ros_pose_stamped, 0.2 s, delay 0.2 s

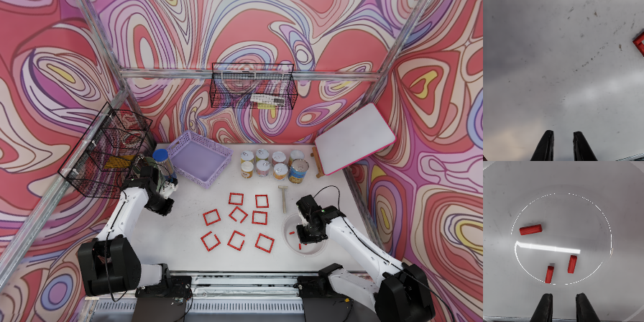R 164 -253 72, 8 -5 -100, 13 -99 6, 18. L 261 325 122, 15 -6 -99, -36 -93 0, 19. Camera -101 17 896, 63 0 -78, 0 -100 1
right_pose: {position: {x: 0.1645, y: -0.2533, z: 0.0719}, orientation: {x: 0.997, y: 0.067, z: 0.039, w: 0.027}}
right_gripper: {position: 0.0182}
left_pose: {position: {x: 0.2606, y: 0.3251, z: 0.1222}, orientation: {x: 0.980, y: -0.182, z: 0.079, w: 0.017}}
left_gripper: {position: 0.0186}

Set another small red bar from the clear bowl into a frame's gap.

right_pose: {position: {x: 0.1642, y: -0.2621, z: 0.0554}, orientation: {x: 0.998, y: 0.007, z: 0.049, w: 0.038}}
right_gripper: {position: 0.0183}
left_pose: {position: {x: 0.2605, y: 0.3251, z: 0.1222}, orientation: {x: 0.980, y: -0.182, z: 0.079, w: 0.016}}
left_gripper: {position: 0.0190}
